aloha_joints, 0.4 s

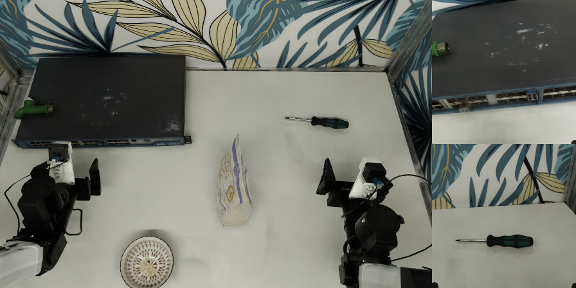R joints -7 88 12 71 -2 1, 367 -340 128, 99 -7 -12, -8 -100 -2, 93. L joints -5 89 24 43 -9 6, 397 294 91, 92 7 -37, 1 -99 -15, 93. Camera 54 -41 818, 47 0 -88, -1 -100 0
[-0.083, 1.547, 0.418, 0.757, -0.153, 0.103, 1.00, -0.125, 1.541, 0.209, 1.237, -0.040, 0.024, 1.00]

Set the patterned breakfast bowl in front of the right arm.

[-0.083, 1.547, 0.418, 0.757, -0.153, 0.103, 1.00, -0.050, 1.361, 0.154, 1.060, -0.030, -0.002, 0.49]
